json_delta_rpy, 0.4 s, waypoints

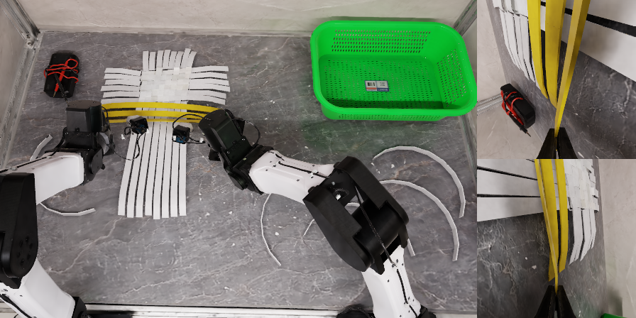R 451 37 42, 77 22 -60, 64 -19 75, 1. L 456 324 39, 71 21 -67, -66 -14 -74, 1. Camera 4 -2 859, 40 -1 -92, 0 -100 1

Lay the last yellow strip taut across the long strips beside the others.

{"right": {"position": {"x": 1.1, "y": -4.3, "z": -7.2}, "rotation": {"roll": 1.5, "pitch": -0.6, "yaw": -1.8}, "grip": 0.18}, "left": {"position": {"x": -1.5, "y": 3.0, "z": -8.2}, "rotation": {"roll": -1.4, "pitch": -0.5, "yaw": 2.2}, "grip": 0.18}}
